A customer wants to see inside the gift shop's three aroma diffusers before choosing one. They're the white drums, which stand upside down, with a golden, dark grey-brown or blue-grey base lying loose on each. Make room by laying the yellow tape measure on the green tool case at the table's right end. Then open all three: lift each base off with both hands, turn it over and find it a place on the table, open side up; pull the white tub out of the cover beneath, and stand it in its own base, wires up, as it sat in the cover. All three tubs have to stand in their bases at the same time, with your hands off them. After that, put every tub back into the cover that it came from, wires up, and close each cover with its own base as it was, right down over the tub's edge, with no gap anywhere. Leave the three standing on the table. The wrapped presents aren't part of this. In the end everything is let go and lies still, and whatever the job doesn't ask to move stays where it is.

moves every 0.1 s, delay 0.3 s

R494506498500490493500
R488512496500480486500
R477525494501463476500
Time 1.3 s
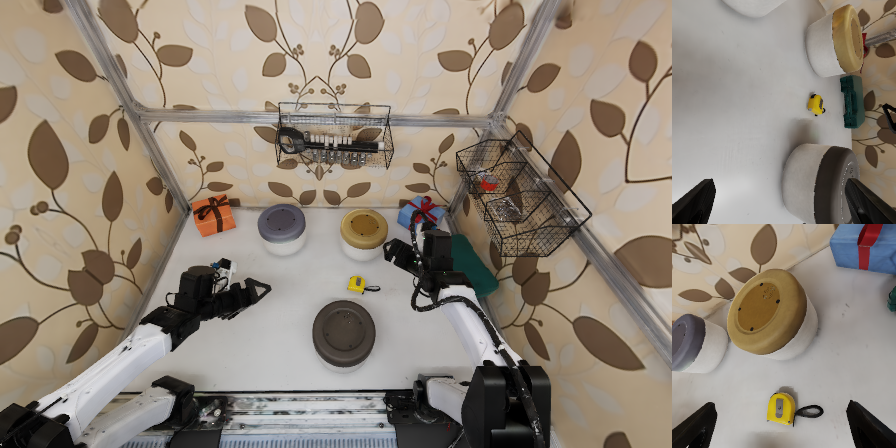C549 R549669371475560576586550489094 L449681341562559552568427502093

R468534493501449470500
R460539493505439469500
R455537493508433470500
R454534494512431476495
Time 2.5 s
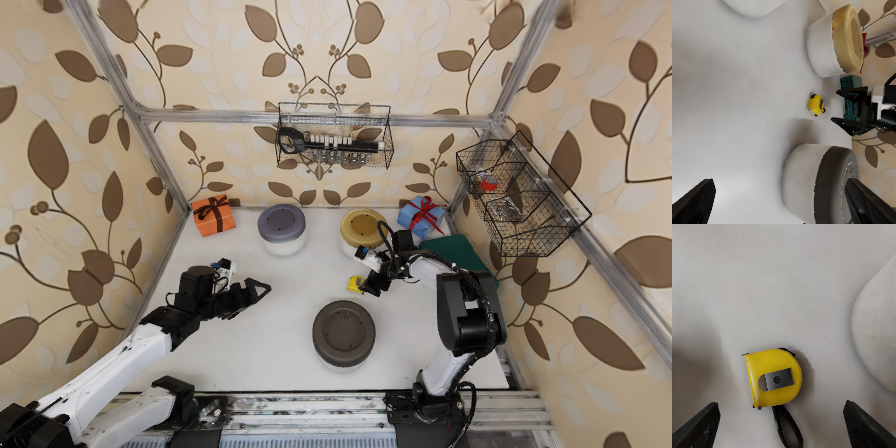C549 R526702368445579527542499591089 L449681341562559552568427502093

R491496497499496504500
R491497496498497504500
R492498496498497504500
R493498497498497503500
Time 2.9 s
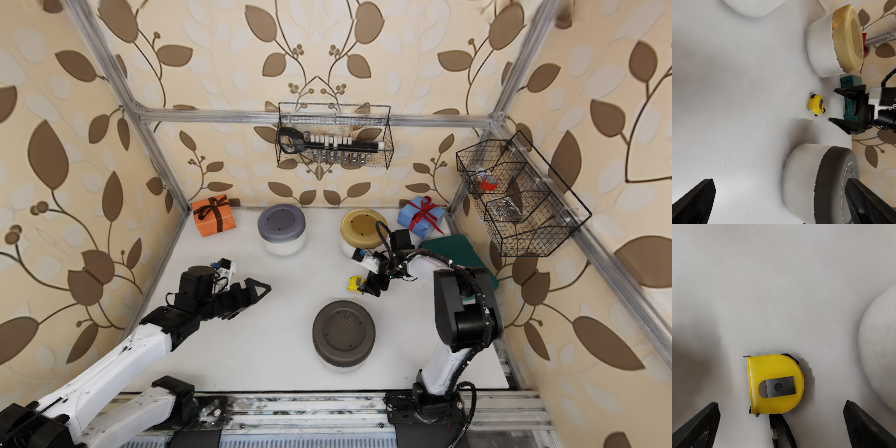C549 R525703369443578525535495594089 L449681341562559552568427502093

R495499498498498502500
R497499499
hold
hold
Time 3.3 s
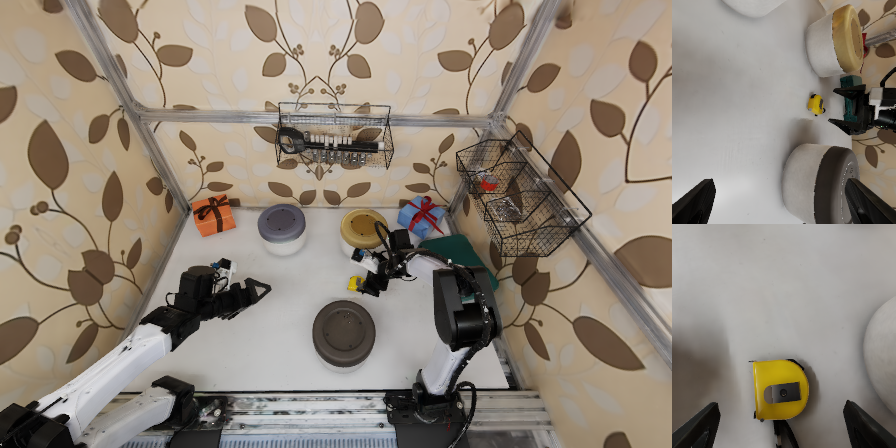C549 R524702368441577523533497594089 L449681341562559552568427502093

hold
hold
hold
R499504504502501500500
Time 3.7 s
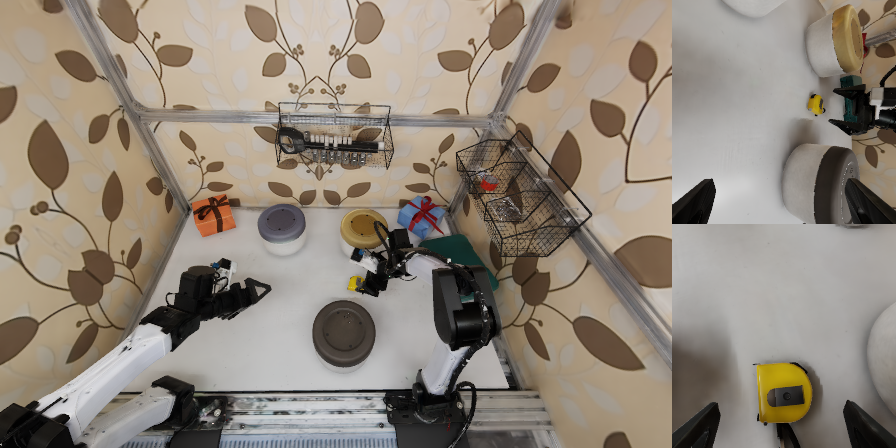C549 R523702368440577522532498595089 L449681341562559552568427502093

R496507508503501500500
R493517509504501500500
R491526508503501500500
R494530503
R497530500499502499500
R500522499
R501516499499502499500
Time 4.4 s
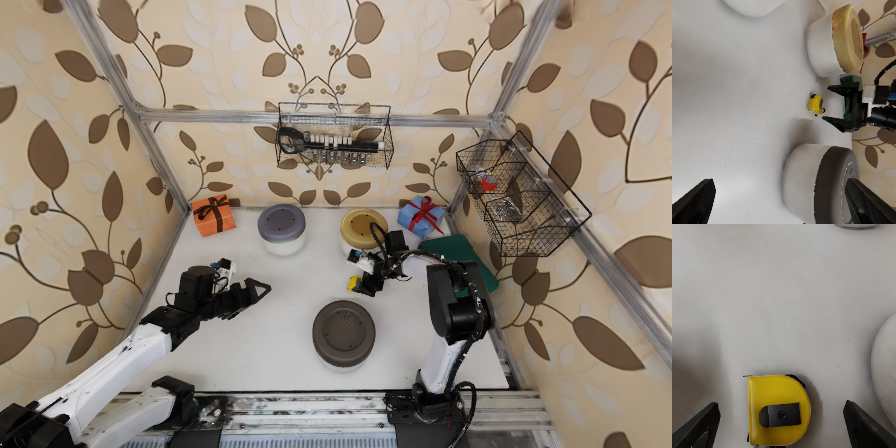C549 R520707369439576522531497595089 L449681341562559552568427502093

R502511498
R503508498
R503506497
R503506497
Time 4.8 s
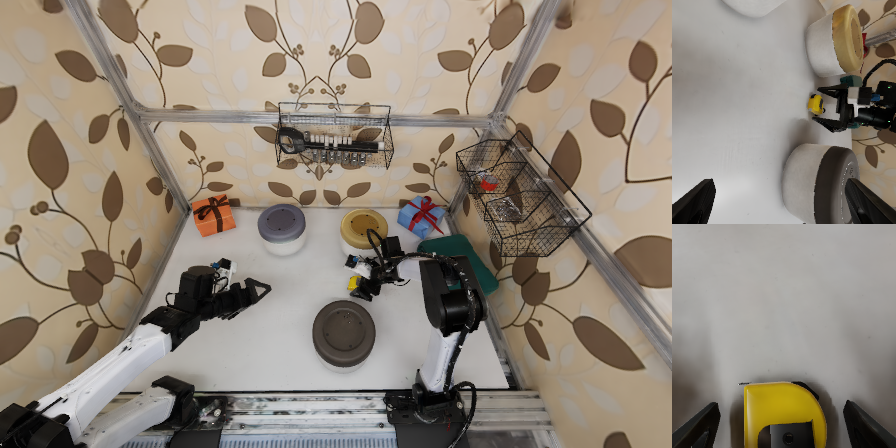C549 R519713369439576521530498595089 L449681341562559552568427502093

R503506497
R503506497
R503505497
R503503499
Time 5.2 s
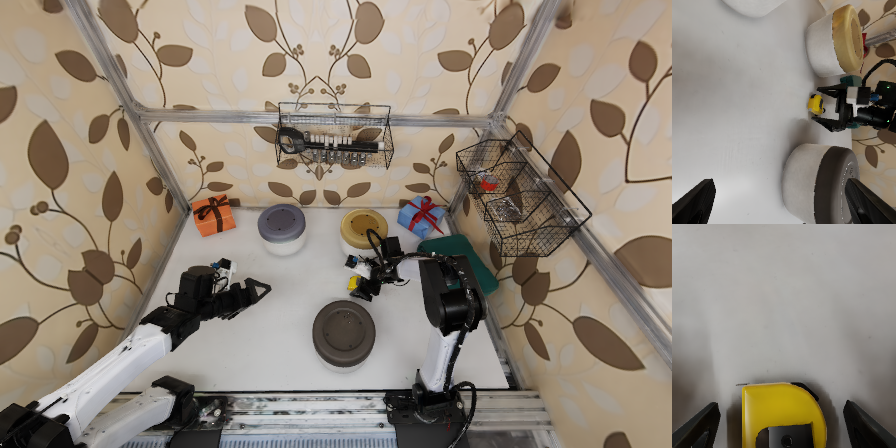C549 R519713369438576521530498595089 L449681341562559552568427502093

R502502501
hold
hold
hold
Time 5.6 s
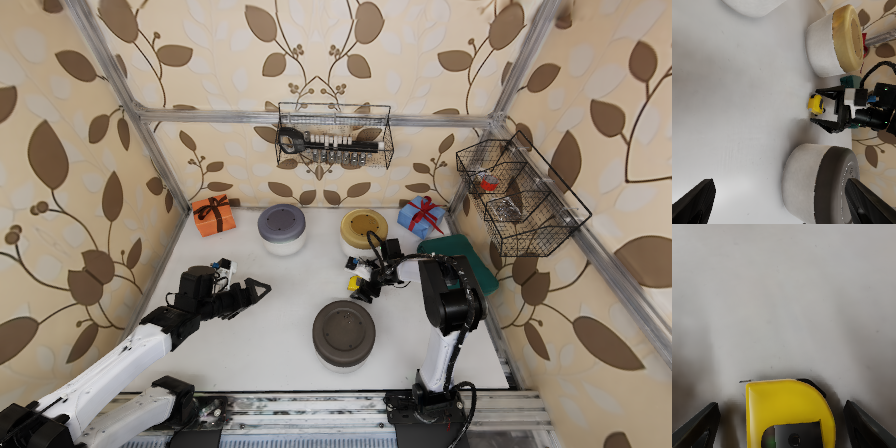C549 R519714368439576521532499595089 L449681341562559552568427502093

hold
hold
R500500499500500500460
R500500499500500500460
R500500500500500500476
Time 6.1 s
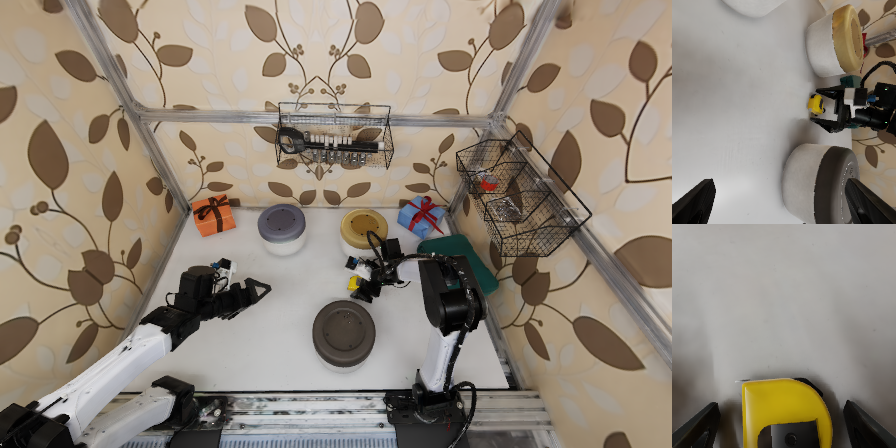C549 R520714369440577522532498595089 L449681341562559552568427502093

R500500499500500500491
R500500499500500500492
R500500499500500500492
R501496495497500499490
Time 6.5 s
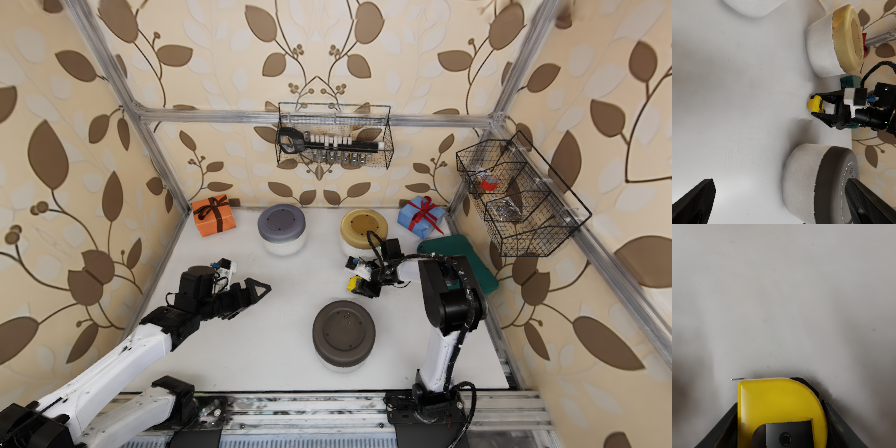C549 R520714369440577522532498595055 L449681341562559552568427502093

R502492490494500499490
R505476488492504497490
R509461487490507496490
R530449488487524492490
R548440494487539489490
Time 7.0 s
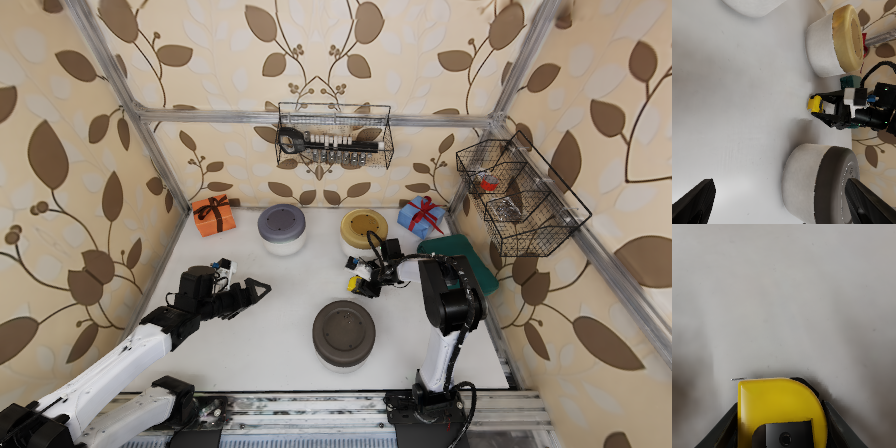C549 R520714369440577522532498595055 L449681341562559552568427502093

R566447497487554487490
R579459499487563486490
R582471500488567487490
R581476501490569488490
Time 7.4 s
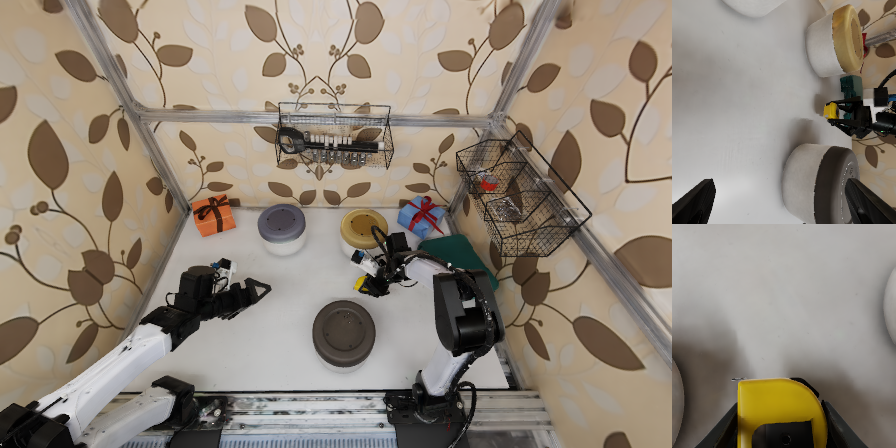C549 R528703364452585523553507584055 L449681341562559552568427502093

R580474508496570489490
R580471514502570489490
R581469520507570488490
R581468523511570487490
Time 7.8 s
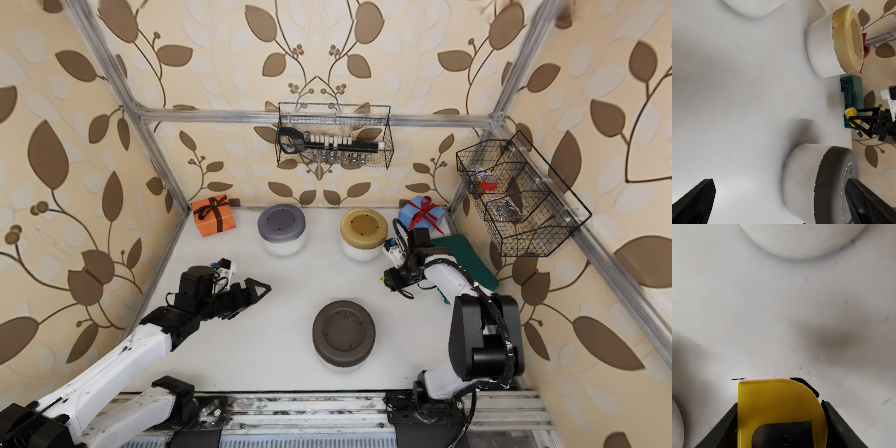C549 R552697363483594531594506535055 L449681341562559552568427502093

R582471528514570487490
R584476530515570486490
R586479534519569485490
R587478538522567483490
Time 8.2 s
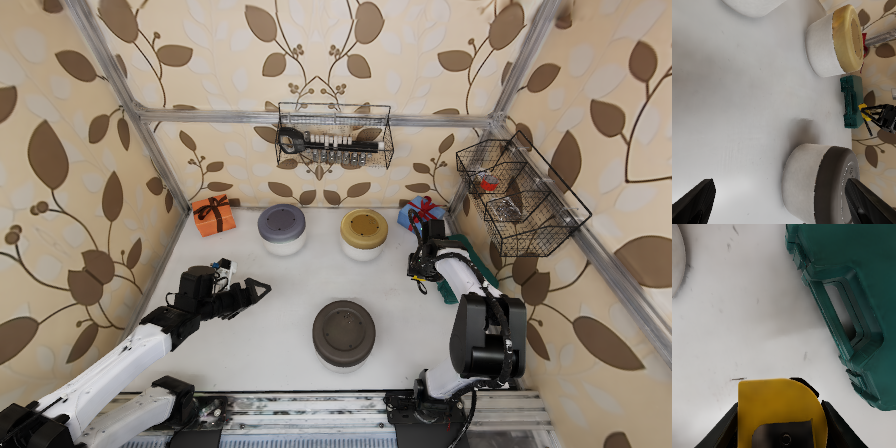C549 R574691368515593533595495469055 L449681341562559552568427502093

R581487541523558482490
R575495543523550482490
R551507530517532487490
R531513519511517490490
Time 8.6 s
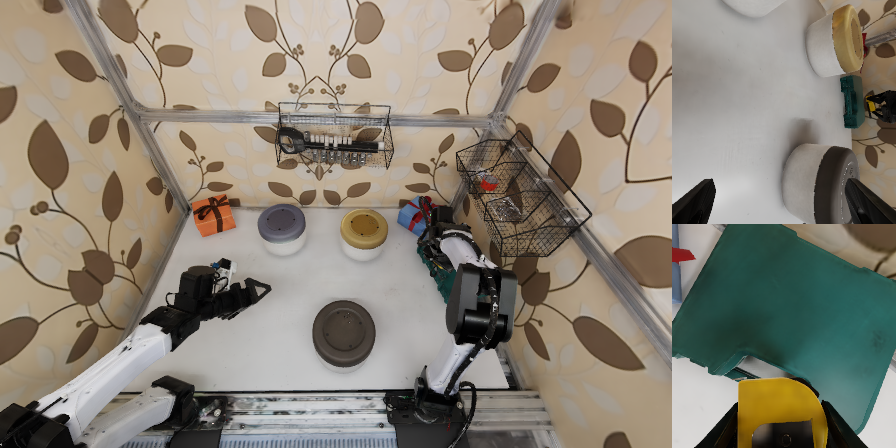C549 R597691379545586524556493418055 L449681341562559552568427502093

R517509508507507493490
R513506505505504493490
R512504502503503494490
R511501501502503494490
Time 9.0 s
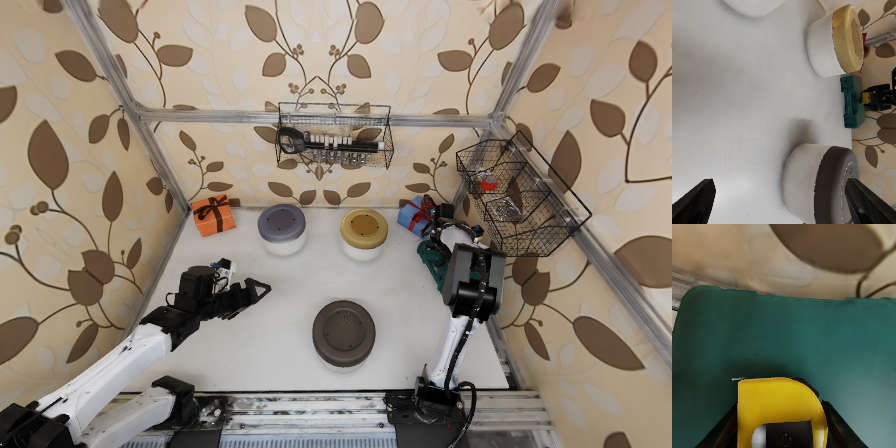C549 R609699387557580517529499404055 L449681341562559552568427502093

R510499500501503495490
R510499500500503496490
R509499499500502496490
R509499499500502496490
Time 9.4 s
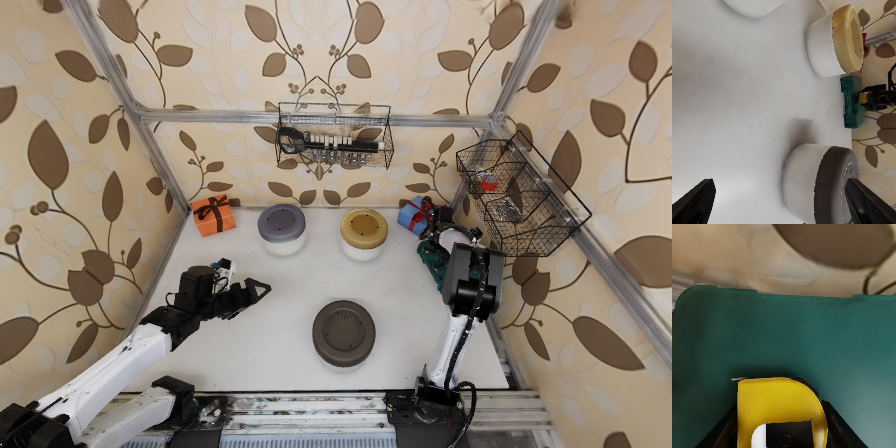C549 R609701387558579518529501404055 L449681341562559552568427502093

R509499499500502496490
R509499499500502496490
R508499499500502497490
R507499498500502497490
R505499498
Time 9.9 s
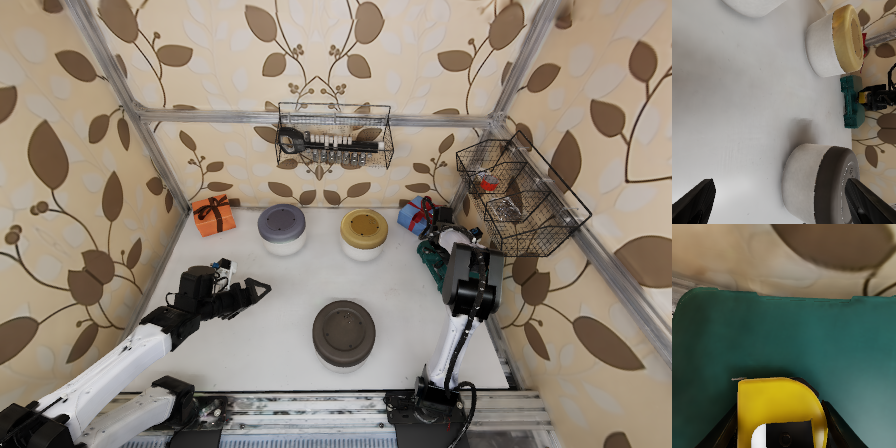C549 R610701388559578519528501404055 L449681341562559552568427502093

R504499499
R502499499
hold
hold
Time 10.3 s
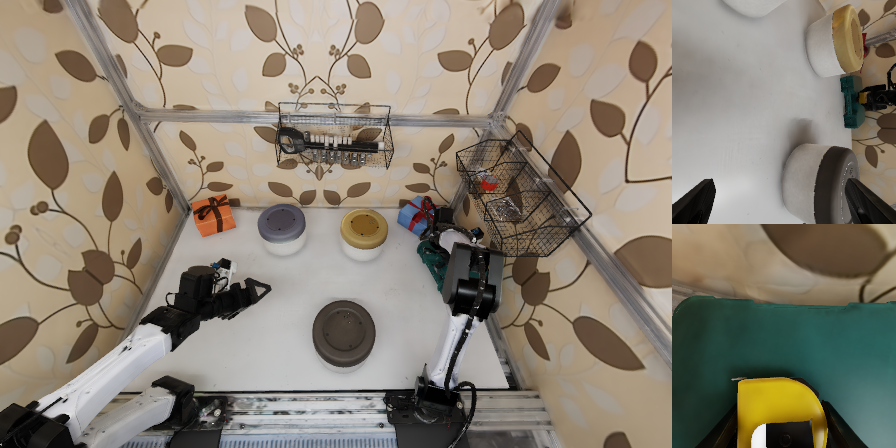C549 R611701388561577518527501404055 L449681341562559552568427502093

hold
hold
R499499500500500500526 L513491495501506490500
R499499500500500500526 L526481491502513481500
R496495496498500501518 L542476477499524469493
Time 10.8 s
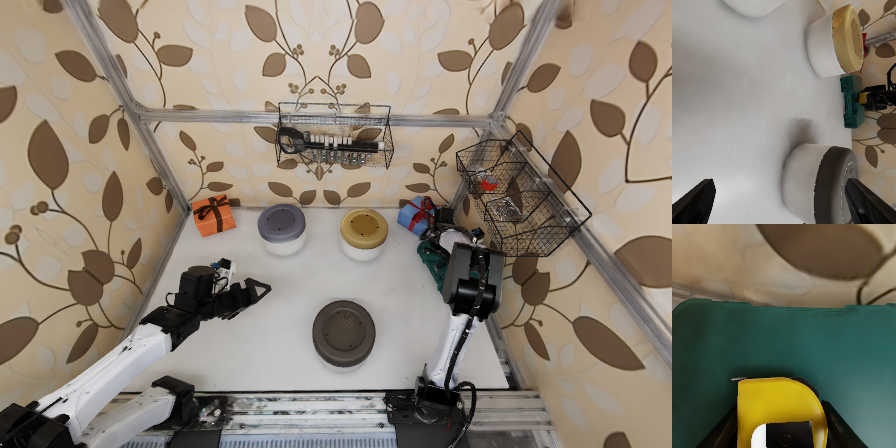C549 R612701387562577517526501404055 L449681341562559552568427502093

R492491492496501502500 L552473466497533461493
R485477490496500502500 L555478459493539461490
R480461492 L553479456492542464494
R472455479500495504500 L550482460493540470492
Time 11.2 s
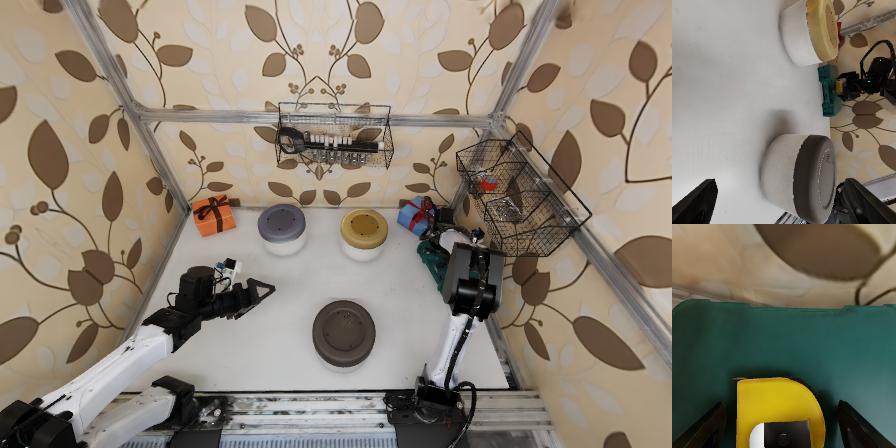C549 R612701387562577516526499403080 L456677338576547544554416495089

R464453465501491506500 L544486464495537475495
R458466441497487510494 L531500476498525484500
R455483427491484514494 L520513486500514490500
R445497422485476522489 L510514492501506495500
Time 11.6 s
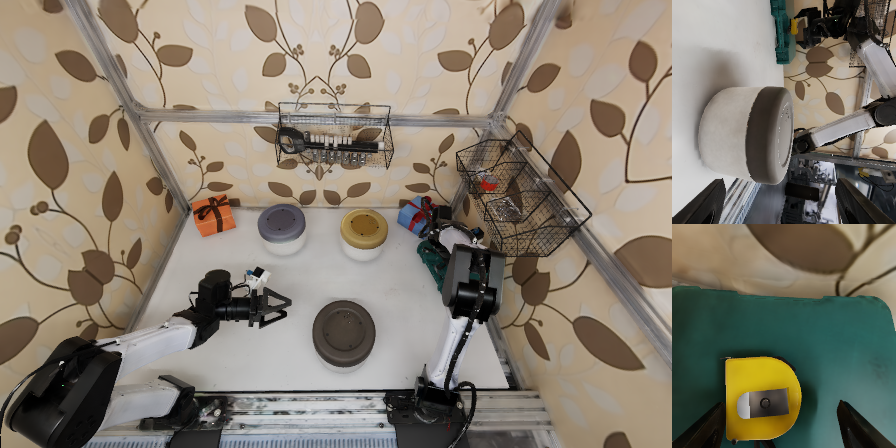C549 R608696381561579512527495404080 L472679329597523508523403495078

R436501423481470528492 L505514492499504498500
R424498430483461536485 L502505493500503498500
R415494434485454541488 L501500495
R410491442492448546480 L500500495
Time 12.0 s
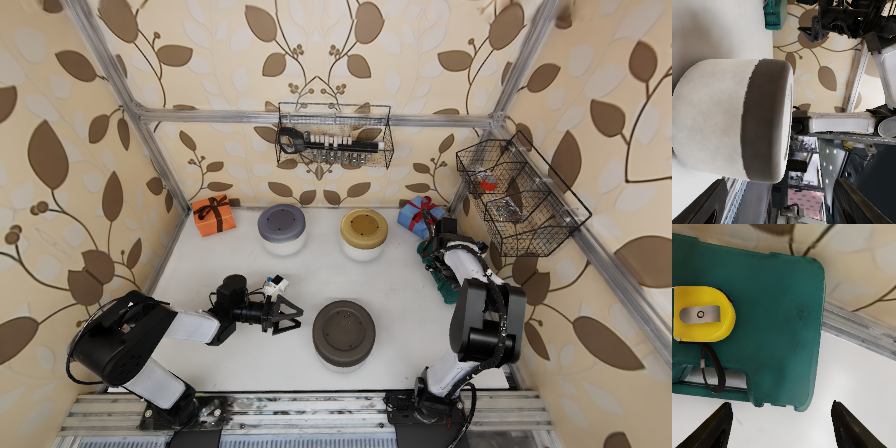C549 R597689358549586513540491409069 L479685325599515493515401498076

R407489447498444550486 L500501494
R410486455509444551479 L499502494
R413482461518445551486 L499503494
R419477467531449549478 L500503494
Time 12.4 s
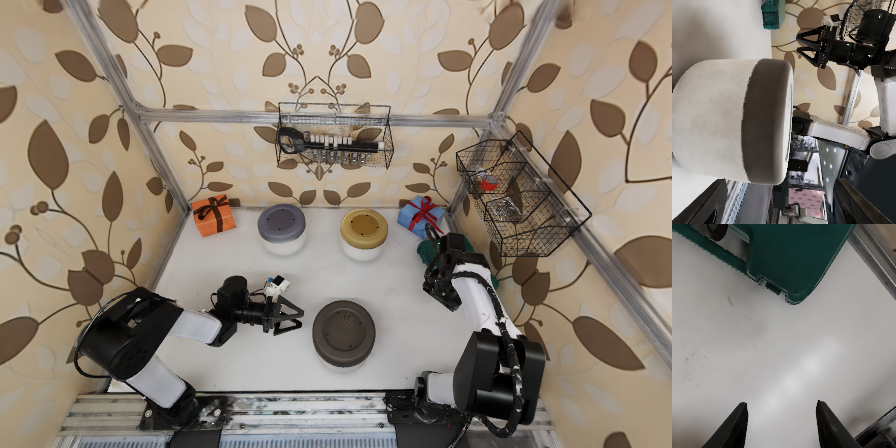C549 R577687340512598514574501433046 L480685325599514493514401497076

R424472471541453548485 L500502496
R436478476548465542478 L500500498
R446483481551475536485
R461498490536487525500
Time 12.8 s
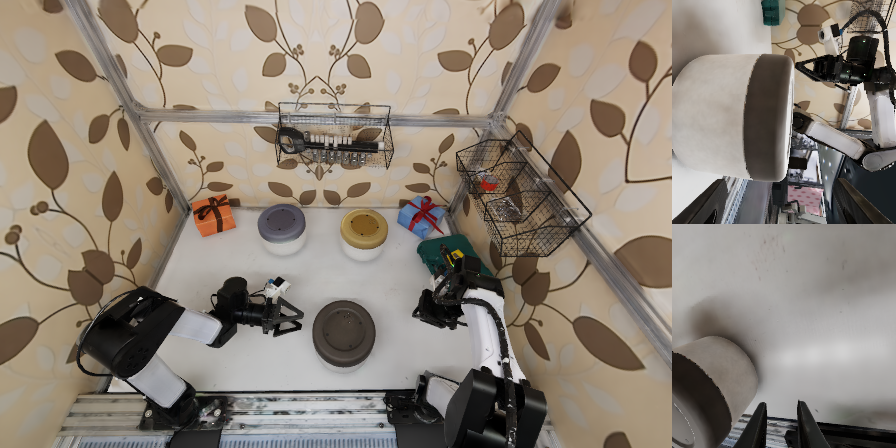C549 R558686327462590520587542475018 L480686324599514491513401498076

R474509499521494515500
R482507503511496510500
R485503502507497508500
R488494502506498508500
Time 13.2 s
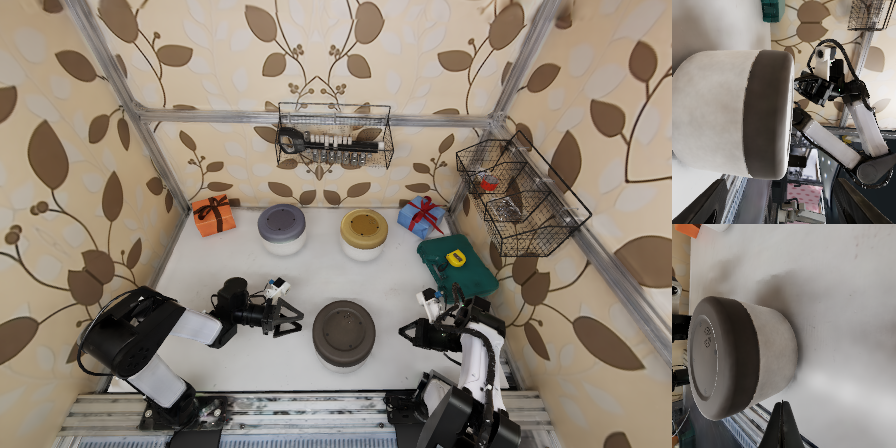C549 R546689319433566535572569508000 L480686323599513490513401498076

R489491502505498508500
R490488503505499507500
R490488502505499507500
R490488502505499507500
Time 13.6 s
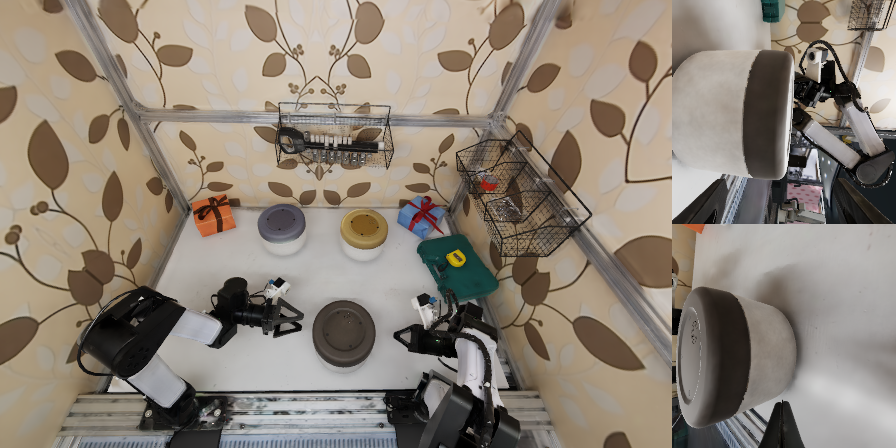C549 R544694319432564535571569512000 L480686323599513490513401498076

R489488501504499508500
R490489501504499507500
R492492500502499506500
R495494500501500504500
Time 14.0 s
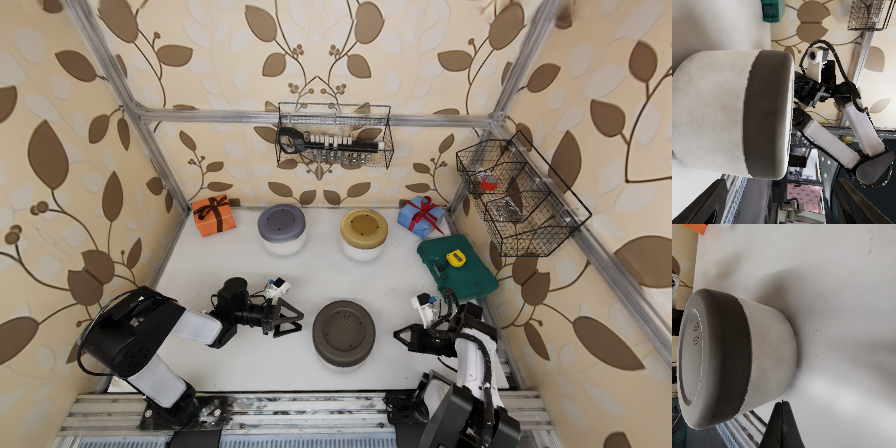C549 R544693319431563536571570514000 L480686323599513490513401498076

R497497499
R499499499
hold
hold
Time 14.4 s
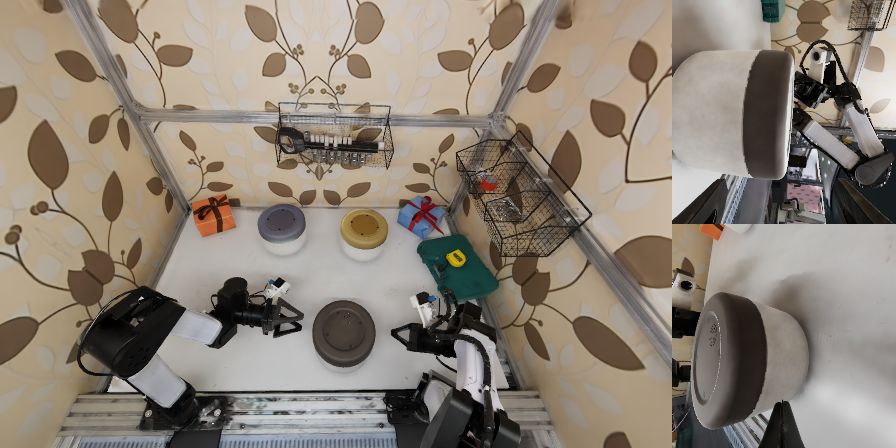C549 R542691319428558537567572516000 L480686323599513490513401498076

hold
hold
R499501503499502500500 L503499501501499500500
R498502505498504501500 L505498503501498500500
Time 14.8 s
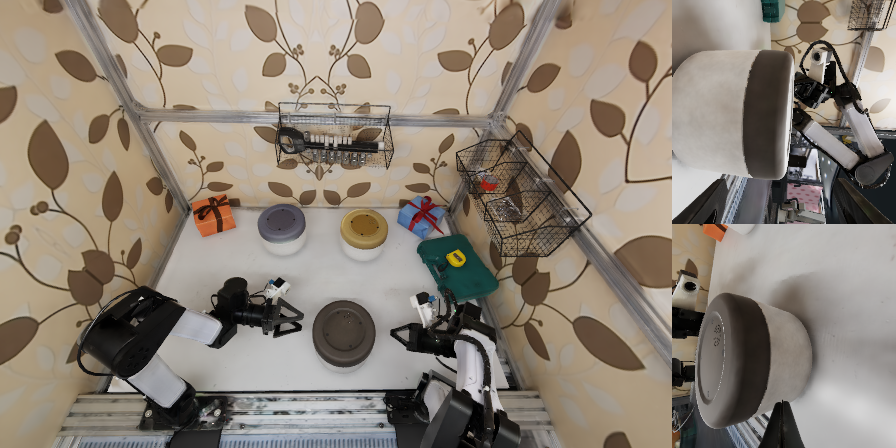C549 R541691319427557537566573516000 L480686323599513490513401498076

R492502507498505501500 L511499502
R488501509499505501500 L516500501501497499500
R485501507501504500500 L519501500
R486501507502503500500 L518503501501498499500
R490501506502502499500 L513501502
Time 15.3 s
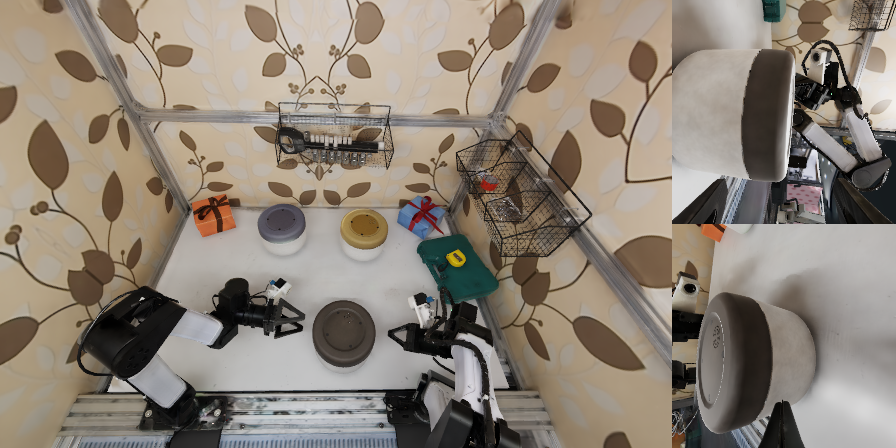C549 R539692319427557536565575513000 L481686323599514490514401498076

R494502505502501497500 L510499503502499499500
R500502506502502497500 L507497505
R504502508502502496500 L505497506
R505501509503503496500 L504498506
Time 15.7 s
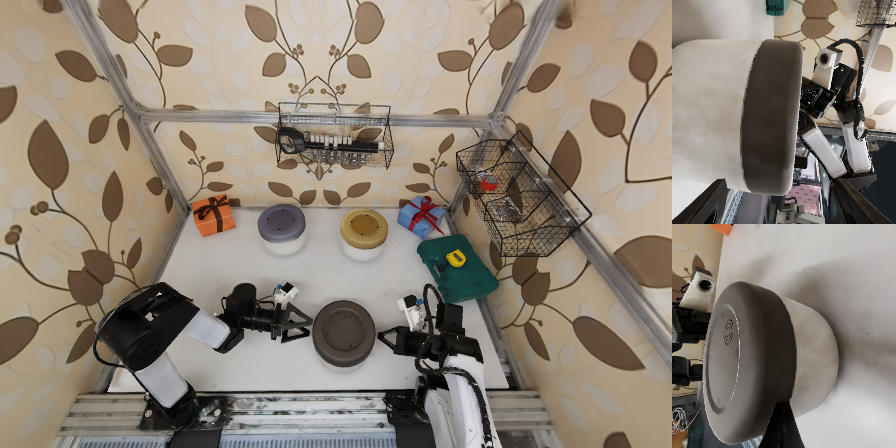C549 R532691317425555536563576516000 L485688321598514489514401500076

R505501509503502496500 L504498505
R505500508504502496500 L504498505
R505500508504502496500 L504497505
R504500507503501497500 L503497504
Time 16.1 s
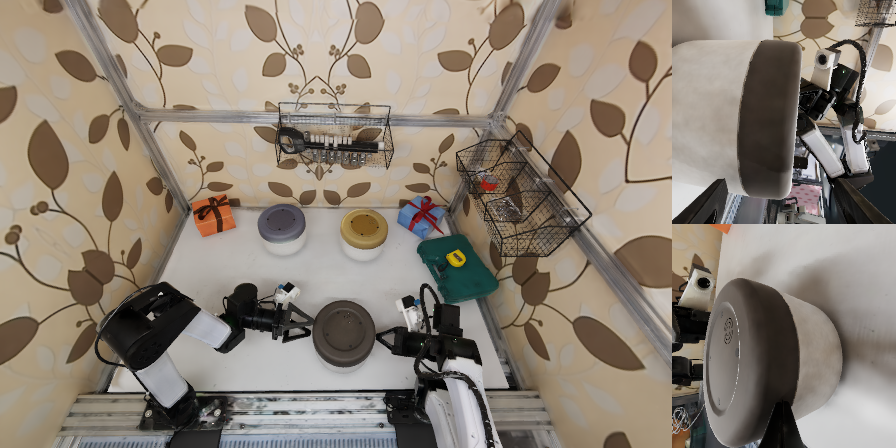C549 R531692317424556535563576515000 L486688321598514489514401499076

R503500505502501498500 L502498503
R502499503
hold
hold
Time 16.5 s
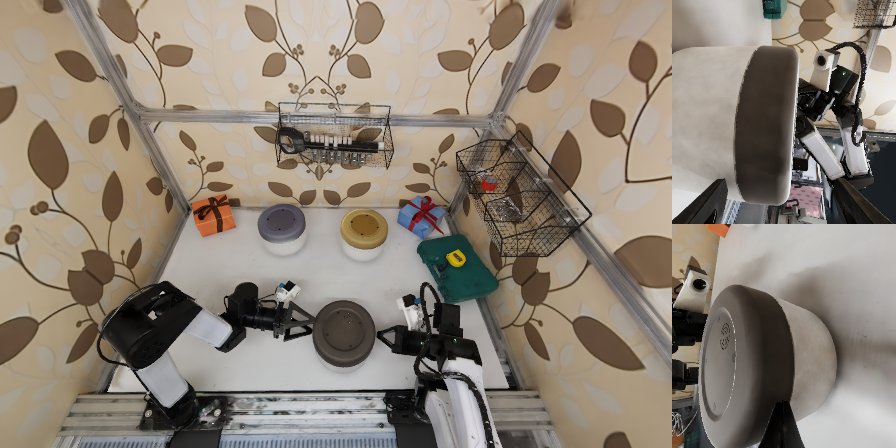C549 R532692318426557537565574516000 L487687322599514490514401498076

hold
R497498501503496498500
R493498502506493496500
R490497500507491496500
R490497499507491497500
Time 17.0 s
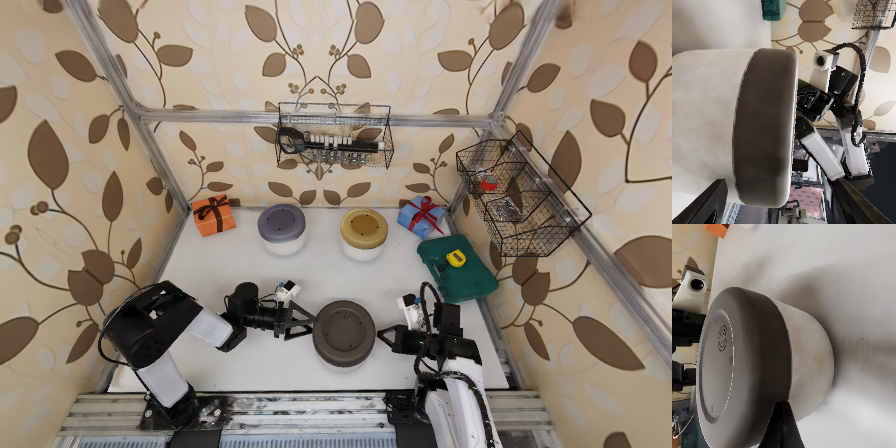C549 R532692319427557537566574516000 L487687322599513491513401498076

R494497500504495499500
R496497500503497500500
R497497500502498501500
R497497499502498501500
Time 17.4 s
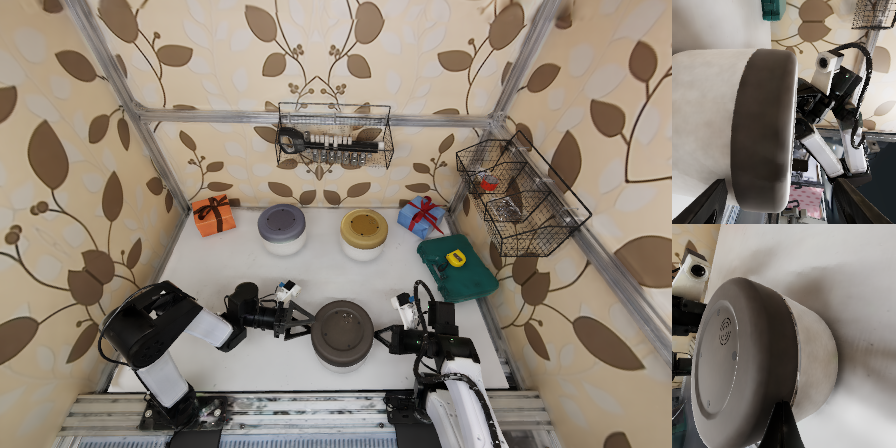C549 R530692318426558534567570524000 L487687322599513491513401498076

R497497499502498501500
R497497499
R497497499
R497497499
R497497499
R497497499
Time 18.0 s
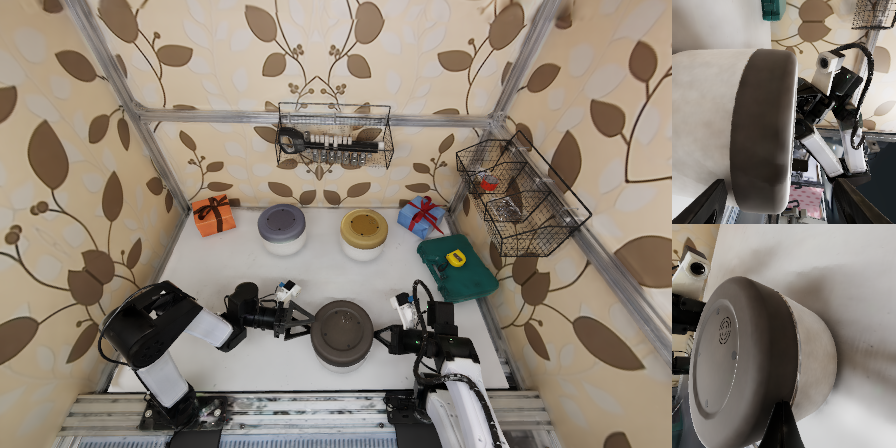C549 R530692318427559534567569526000 L487687322599513491513401498076

R497497499
R501498500497502504500
R506498500495506506500
R505498500495506506500
R504499499496505504500
R502501497496502501500 L500498499501501499494
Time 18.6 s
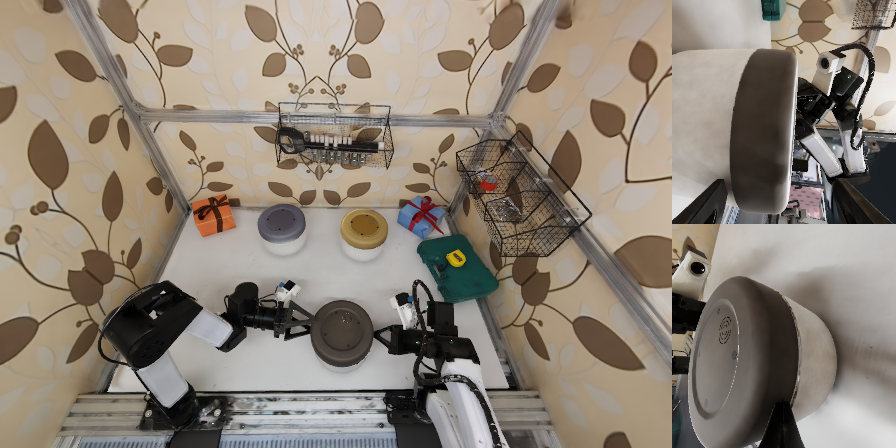C549 R530692319426558535567569526000 L487687322599513491513401498076

R502502497496502500500 L500495498502502498494
R503503497496502500500 L499493498503502497487
R503503498496502500500 L499491497504503496490
R502502498497502500500 L499489497505503495486
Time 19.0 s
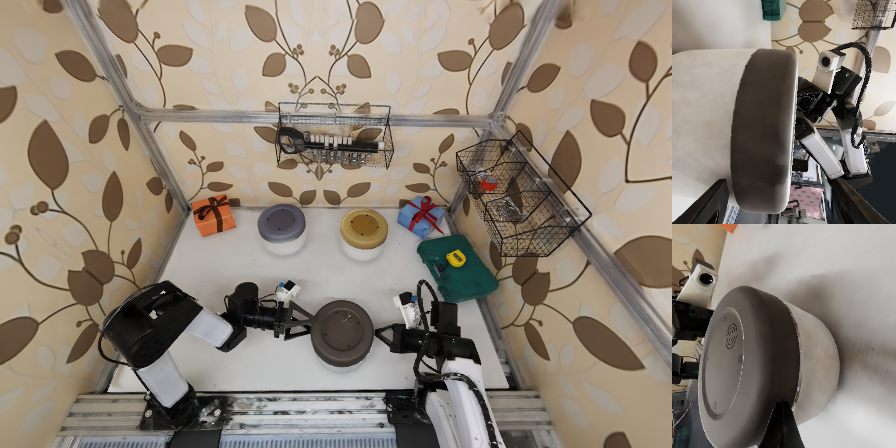C549 R530691319425555536565572524000 L487687322599514491513401498074

R502502499 L499488497505504495491
R500501500500500499500 L499489497505503495491
R499500500501498498500 L500491497504503496495
R498500501502498498500 L500492498504502497500
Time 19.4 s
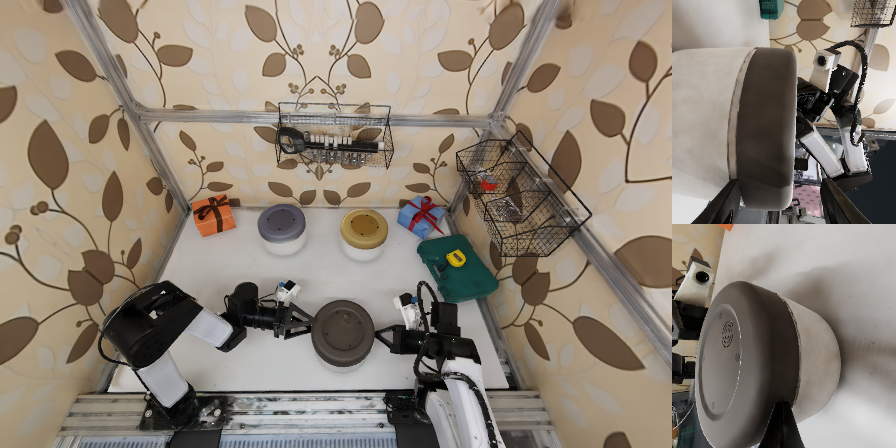C549 R530691318425556535565573521000 L487687322599513490513401497057

L499493499503501497500
L499494499503501497500
L499494499503501497500
L499495499502501498500
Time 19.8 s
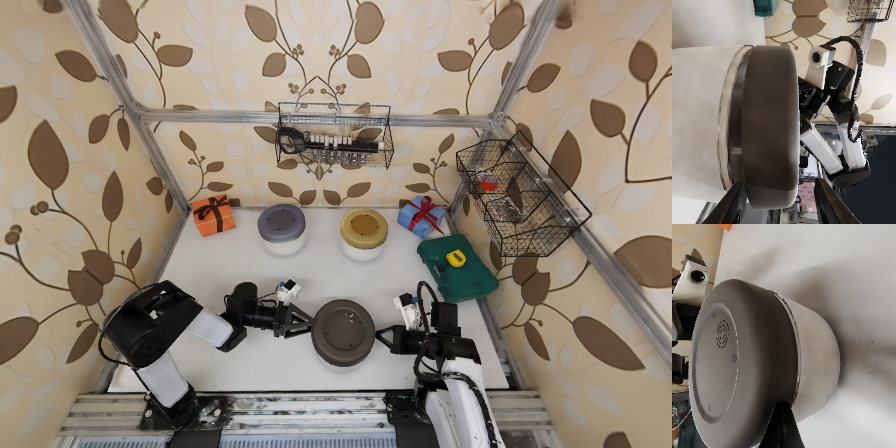C549 R531692318425556535565573521000 L487685321599511489511401495049

L499497498
L499499498
hold
hold
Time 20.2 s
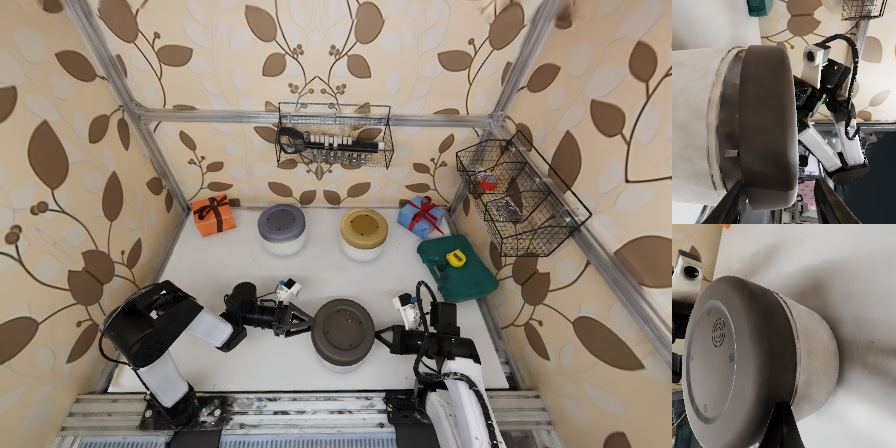C549 R530692318426557535566572522000 L487684321599509488509401492049

hold
hold
R498499501502498499500 L501503501498499503500
R497499501503496498500 L503507502496497505500
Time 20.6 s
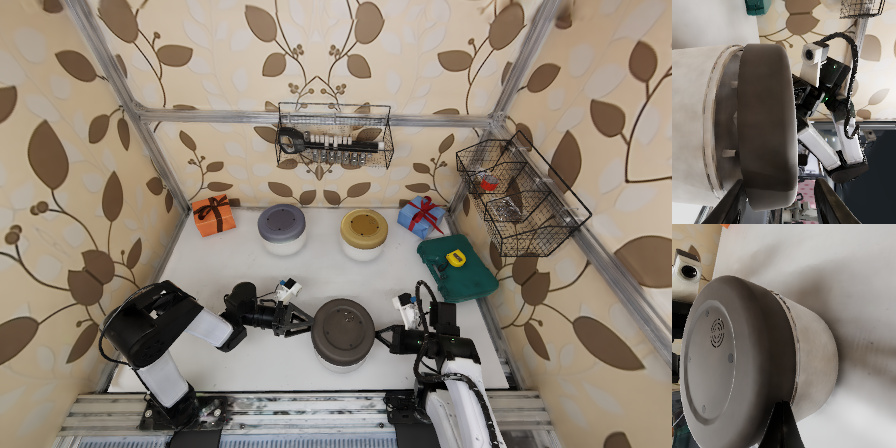C549 R530692318426557535566572522000 L487684321599509488508401492049

R496499500503496499500 L508506502494496507500
R497499500502497499500 L513503503495495508500
R497499499502497499500 L516496502498496505500
R497499498501497500500 L516491504500497503500
R497499498 L511493506501497501500
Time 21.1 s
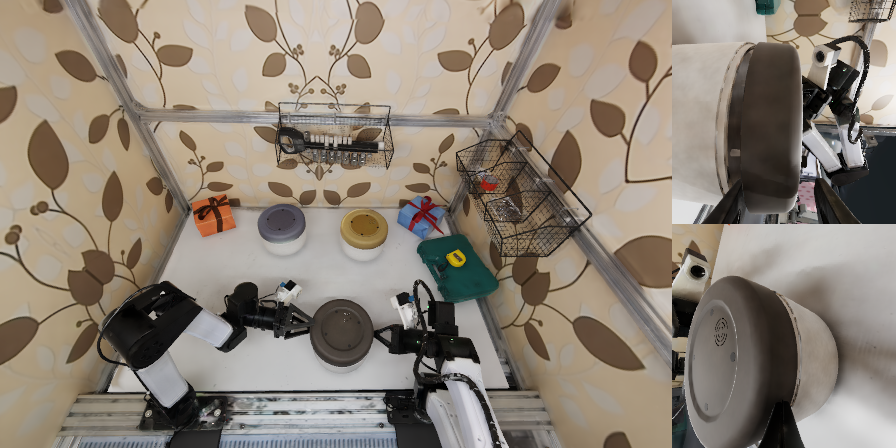C549 R530692319426557534566570526000 L488686321599513488512401497048

R498499499 L508494507501497501500
R498499498 L505495507501497501500
R498499499 L505494507501497500500
R498499499 L505493507502497500500
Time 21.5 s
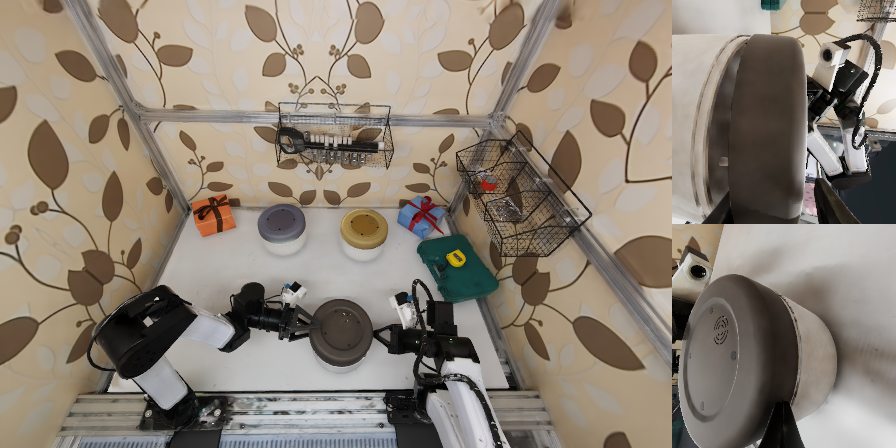C549 R529692319426558534566569528000 L491685319598515488515401499048

R498499499 L505493507502498500500
R499499499 L505493506502498499500
L503495505
L501499502
